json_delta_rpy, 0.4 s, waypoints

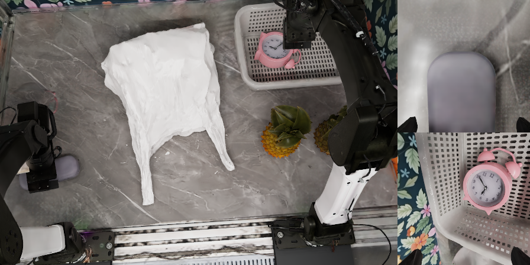R 496 -271 209, 48 0 -88, -88 0 -48, 85. L 201 398 39, -10 35 -93, 97 23 -2, 95. Camera -1 -17 894, 31 -1 -95, -6 -100 -1

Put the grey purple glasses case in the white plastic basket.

{"right": {"position": {"x": 0.0, "y": 0.0, "z": -0.1}}, "left": {"position": {"x": -5.6, "y": 5.1, "z": -16.3}, "rotation": {"roll": -0.2, "pitch": 0.4, "yaw": -0.4}}}
